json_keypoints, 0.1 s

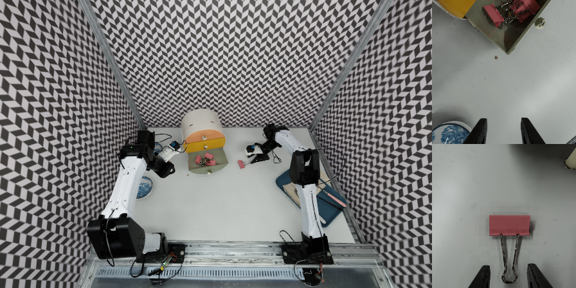R 456 -123 45, -13 63 -77, 95 29 8, 37. L 296 278 207, 31 -28 -91, -64 -77 1, 31. Camera -103 64 880, 63 1 -78, 1 -100 -1
{"right": {"points": [471.2, -198.9, 137.4, 428.7, -131.7, 43.2, 482.5, -115.1, 47.7]}, "left": {"points": [259.0, 311.0, 315.7, 279.8, 258.2, 206.9, 312.9, 297.7, 206.3]}}

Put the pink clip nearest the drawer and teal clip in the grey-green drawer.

{"right": {"points": [469.9, -192.5, 132.0, 429.1, -124.2, 37.8, 483.4, -108.0, 43.2]}, "left": {"points": [259.0, 310.8, 315.8, 279.7, 258.1, 206.9, 313.0, 297.7, 206.3]}}
